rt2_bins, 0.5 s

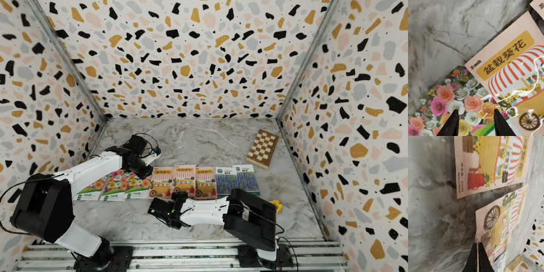R 218 27 37, 66 2 -75, 75 0 66, 3. L 334 202 63, 26 -7 -96, -64 -76 -12, 40. Camera -57 -59 797, 64 -2 -77, -1 -100 1

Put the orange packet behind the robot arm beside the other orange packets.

0 131 128 131 128 128 128 214 128 128 128 128 128 128 146
